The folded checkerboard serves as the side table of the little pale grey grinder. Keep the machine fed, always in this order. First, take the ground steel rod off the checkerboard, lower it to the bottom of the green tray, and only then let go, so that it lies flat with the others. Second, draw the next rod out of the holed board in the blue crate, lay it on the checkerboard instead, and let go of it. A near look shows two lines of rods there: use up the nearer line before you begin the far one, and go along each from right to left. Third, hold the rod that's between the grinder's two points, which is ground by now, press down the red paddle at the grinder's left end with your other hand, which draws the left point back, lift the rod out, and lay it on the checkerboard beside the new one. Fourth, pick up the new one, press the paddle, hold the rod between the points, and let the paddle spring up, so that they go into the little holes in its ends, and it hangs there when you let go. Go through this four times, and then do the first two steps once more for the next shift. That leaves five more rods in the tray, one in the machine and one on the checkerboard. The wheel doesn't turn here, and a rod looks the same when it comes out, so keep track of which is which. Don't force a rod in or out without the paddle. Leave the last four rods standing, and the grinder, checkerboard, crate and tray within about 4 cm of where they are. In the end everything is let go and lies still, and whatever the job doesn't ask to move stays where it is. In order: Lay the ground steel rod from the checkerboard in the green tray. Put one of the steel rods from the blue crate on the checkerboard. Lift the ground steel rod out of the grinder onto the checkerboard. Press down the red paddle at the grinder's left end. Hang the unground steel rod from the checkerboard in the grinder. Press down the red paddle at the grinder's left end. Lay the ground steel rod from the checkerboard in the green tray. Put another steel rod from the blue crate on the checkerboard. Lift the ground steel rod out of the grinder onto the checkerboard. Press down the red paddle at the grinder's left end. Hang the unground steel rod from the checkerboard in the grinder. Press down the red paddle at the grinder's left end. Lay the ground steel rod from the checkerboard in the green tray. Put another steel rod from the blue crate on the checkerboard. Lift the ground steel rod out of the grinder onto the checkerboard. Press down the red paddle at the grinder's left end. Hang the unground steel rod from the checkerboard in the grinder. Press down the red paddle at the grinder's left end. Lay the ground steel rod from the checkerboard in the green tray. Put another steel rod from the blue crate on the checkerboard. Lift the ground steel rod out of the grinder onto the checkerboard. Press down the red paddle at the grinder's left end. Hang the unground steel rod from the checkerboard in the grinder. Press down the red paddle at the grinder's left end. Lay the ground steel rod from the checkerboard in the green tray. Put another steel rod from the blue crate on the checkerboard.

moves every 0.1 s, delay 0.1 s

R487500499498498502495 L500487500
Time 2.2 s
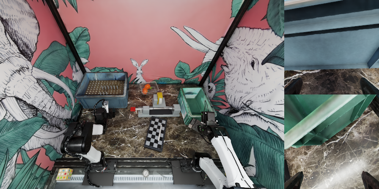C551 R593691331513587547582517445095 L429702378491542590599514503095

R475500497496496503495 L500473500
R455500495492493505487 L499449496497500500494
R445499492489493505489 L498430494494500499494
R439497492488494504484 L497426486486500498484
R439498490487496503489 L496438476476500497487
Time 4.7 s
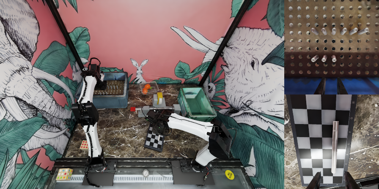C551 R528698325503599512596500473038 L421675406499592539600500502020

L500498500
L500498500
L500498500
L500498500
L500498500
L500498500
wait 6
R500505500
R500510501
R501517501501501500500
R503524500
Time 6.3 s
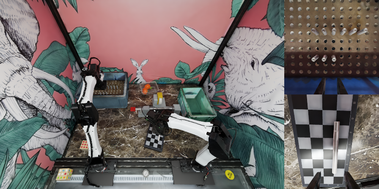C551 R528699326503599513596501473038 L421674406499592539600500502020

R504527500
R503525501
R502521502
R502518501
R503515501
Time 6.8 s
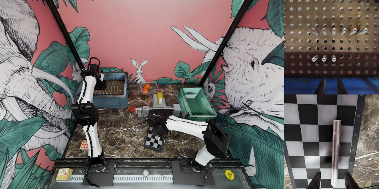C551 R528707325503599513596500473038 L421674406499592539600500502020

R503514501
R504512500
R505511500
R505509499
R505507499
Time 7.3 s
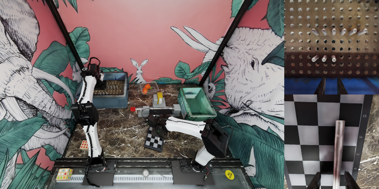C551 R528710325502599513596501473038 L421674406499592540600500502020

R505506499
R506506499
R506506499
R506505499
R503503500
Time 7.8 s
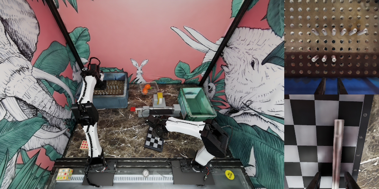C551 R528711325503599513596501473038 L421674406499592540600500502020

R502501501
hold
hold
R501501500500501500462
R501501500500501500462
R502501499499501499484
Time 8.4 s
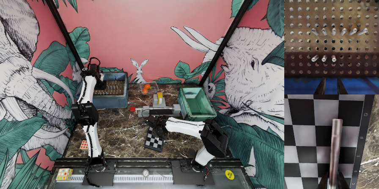C551 R528711325502599513596501473014 L421674406499592539600500502020

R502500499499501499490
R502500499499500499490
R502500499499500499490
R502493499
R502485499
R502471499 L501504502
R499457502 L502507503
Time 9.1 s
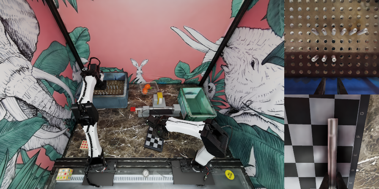C551 R530711324505599512596498473011 L421674406499592539600500502020

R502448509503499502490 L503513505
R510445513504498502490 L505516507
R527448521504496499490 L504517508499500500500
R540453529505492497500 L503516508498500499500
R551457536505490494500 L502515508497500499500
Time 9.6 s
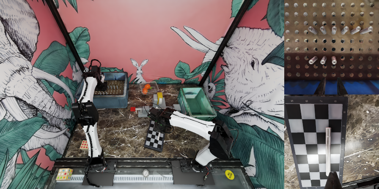C551 R534696330505599513596499471000 L421679406500592538600500502020

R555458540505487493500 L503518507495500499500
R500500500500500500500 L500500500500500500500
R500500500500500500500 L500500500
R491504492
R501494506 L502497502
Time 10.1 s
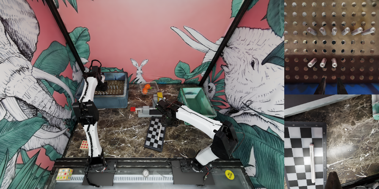C551 R545692336512598513596492472000 L421680407500593537600499502020

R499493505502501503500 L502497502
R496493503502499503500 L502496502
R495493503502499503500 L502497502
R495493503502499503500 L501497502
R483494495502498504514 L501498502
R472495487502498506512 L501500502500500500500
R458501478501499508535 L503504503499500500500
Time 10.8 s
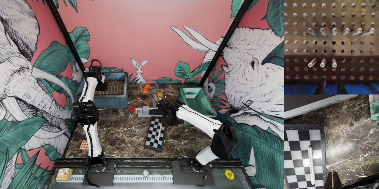C551 R545691337511599513595493471007 L421680407500593538600500502020

R450507472501500509526 L504507503498500499500
R458512478501502509519 L505512502496500499500
R468517484500503507506 L504517501494500499500
R483517491499504504500 L503520500493500499500
R491512496499504503500 L503521498493500499500
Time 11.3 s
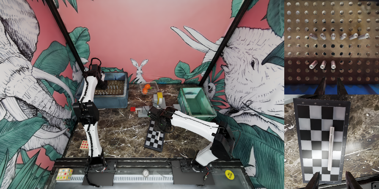C551 R530693328503599515597501474042 L422677409500591541600500502020

R494507497499502502500 L503520496494500499500
R495505497 L503518496494500499500
R497505497 L502518497494500499500
R497505497 L502517497495500499500
R498505497 L501514498496500500500
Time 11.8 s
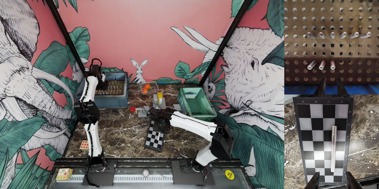C551 R529695328501599515596503472042 L422680409500593538600499502020

R499504497 L501506498
R500502498 L500502499
L500502499
L499502499
hold
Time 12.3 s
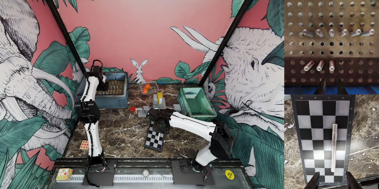C551 R529696327501599514596503472042 L423682409500593536600499502020

hold
hold
hold
R500500501500493500500
R500500502499486499500
R499501503498475499500
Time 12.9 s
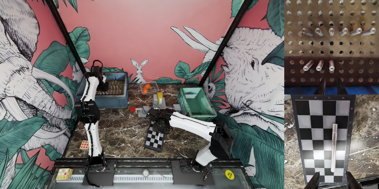C551 R529696327501599514596503474042 L423683408500594535600499502020

R499501506498466499500
R498501507498459499500
R499501508498455499500
R499502508498453499500
R498502508498452499500
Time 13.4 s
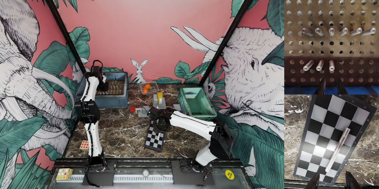C551 R528696328498599510599501514042 L423683408500594535600499502020

R498501508499451500500
R497500508500450501500
R496499509501450503500
R496499509501450503500
R495499509502451503500
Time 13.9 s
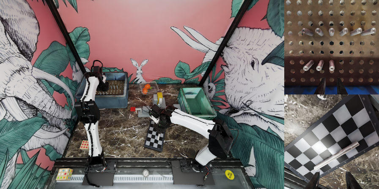C551 R529697329495600506577500564042 L423683408500594535600499502020

R495500508502452504500
R495499507502458504500
R495499507502463504500
R496499505501475503500
R496499504501484503500
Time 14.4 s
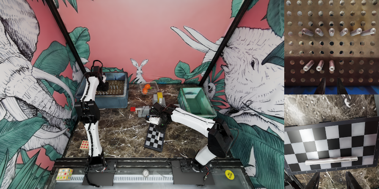C551 R530698331491600503537501593042 L423683409500594535600499502020

R496498504500491503500
R496497503500495503500
R497497503500497503500
R497497503500498503500
R497497503
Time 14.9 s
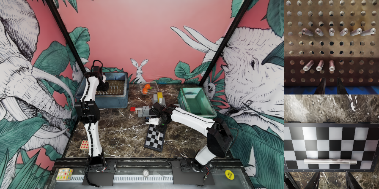C551 R529698331490599502528501596042 L423683409500594535600499502020

R498497503
R498498502
R498498502
R498498501
R499498501
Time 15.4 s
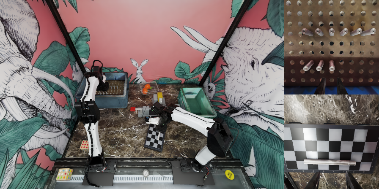C551 R529698332488599502527502596042 L423683409500594535600499502020

hold
hold
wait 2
R500500499499507499500
R501500498499514499500
R501500496498526498500
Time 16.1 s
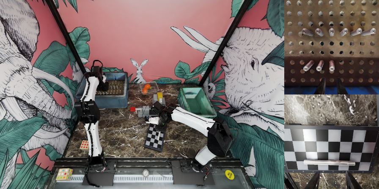C551 R528698332487599502529502596042 L423683409500594535600499502020

R503501495498535497500
R503500493498542496500
R504500492498546495500
R506500493499548495500
R507500493500549495500
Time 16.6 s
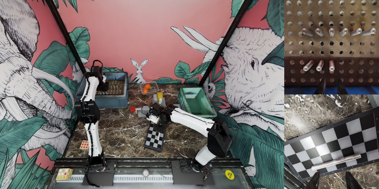C551 R527698330490599503565504576042 L423683409500594535600499502020

R507499494501550496500
R507499494502550496500
R508499494503551497500
R508499494503551497500
R509498495504550497500
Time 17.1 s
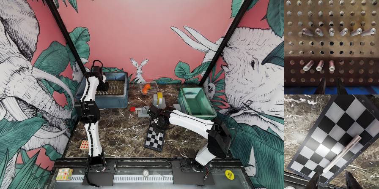C551 R527698328495600506596503529042 L423683409500594535600499502020

R510498495505549497500
R510498496505543497500
R509498497506537497500
R509498498505525497500
R509498499504516496500
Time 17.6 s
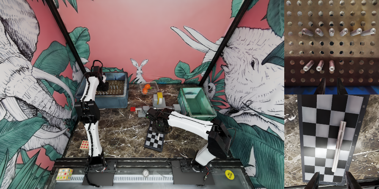C551 R527698327499600510598503480042 L423683409500594535600499502020

R509498500504509496500
R509498500503505496500
R508498500503503496500
R508498500503502496500
R507499500503501497500
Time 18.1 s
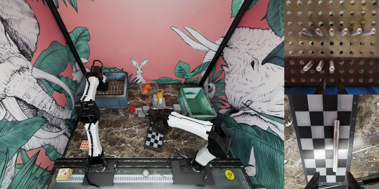C551 R527698326502599511595502470042 L423683409500594535600499502020

R505499500502500498500
R504499500
R503500499
R502502498
R502502498
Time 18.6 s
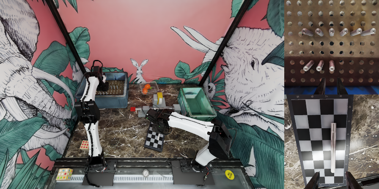C551 R529697327504599514595501469042 L423683409500594535600499502020

hold
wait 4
R498505501
R498510501
R497518501
R496524502
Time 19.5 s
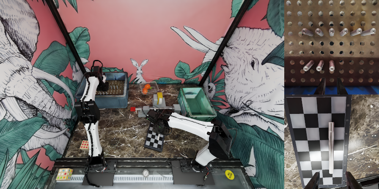C551 R530699326504599513595500469042 L423683409500594535600499502020

R494526503
R493526504
R493524504
R494521503
R495518503
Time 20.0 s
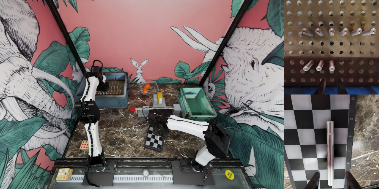C551 R530706326504599513595500469042 L423683409500594535600499502020

R496516502
R496514502
R497512501
R497510501
R498509501
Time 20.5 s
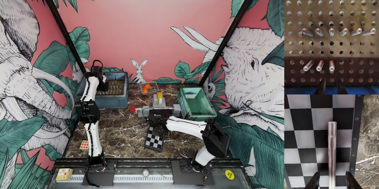C551 R529709326503599514595501469042 L423683409500594535600499502020

R498508501
R498508500
R498508500
R499507500
R499503500
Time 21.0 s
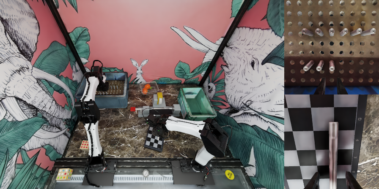C551 R529711327504599514595501469042 L423683409500594535600499502020

hold
hold
hold
R499500500500499500460
R499500500500499500460
R500500499500499500479
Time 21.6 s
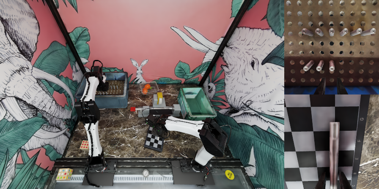C551 R529711327504599513595500470016 L423683409500594535600499502020

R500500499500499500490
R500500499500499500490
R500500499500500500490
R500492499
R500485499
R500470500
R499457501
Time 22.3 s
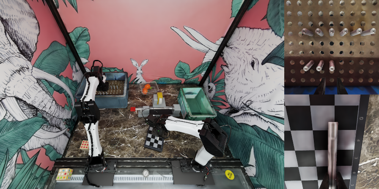C551 R529711326505599512595499470011 L423683409500594535600499502020

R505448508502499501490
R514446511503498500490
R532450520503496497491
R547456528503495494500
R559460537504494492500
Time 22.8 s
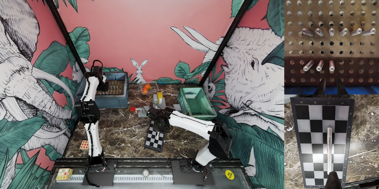C551 R531695331503599514596501473000 L423683409500594535600499502020

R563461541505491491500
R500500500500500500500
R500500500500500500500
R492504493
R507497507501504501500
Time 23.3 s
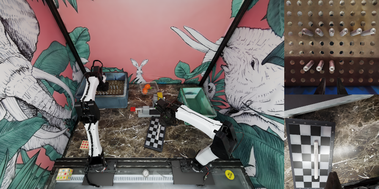C551 R541690337506599515597497478000 L423683409500594535600499502020

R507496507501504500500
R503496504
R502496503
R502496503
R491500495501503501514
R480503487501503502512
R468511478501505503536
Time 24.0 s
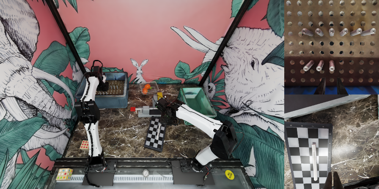C551 R541690337507599514597497475007 L423683409500594535600499502020

R460519471500506504527
R467525476499507503520
R476526482499508503506
R487518492500508503500
R493510496500506502500
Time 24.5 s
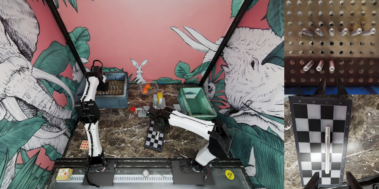C551 R530696328505599514596499474043 L423683409500594535600499502020

R495505498500504502500
R497504498500503501500
R497504497
R498504497
R499504497
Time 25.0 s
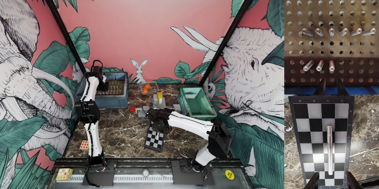C551 R529697329503599515595501470043 L423683409500594535600499502020

R500504497
R500502498
hold
hold
hold
